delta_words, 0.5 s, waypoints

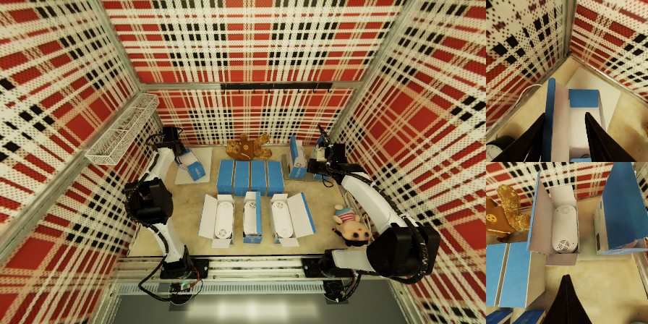R 342 593 460, -4 74 68, 99 14 -9, 0. L -385 606 573, -38 71 59, 79 -8 61, 53. Camera 799, 0 77 63, 100 1 0

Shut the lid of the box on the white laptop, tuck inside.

R right 0 tipaway 0 L right 3 away 13 tipnear 13 ccw 1 tipleft 13 open 1
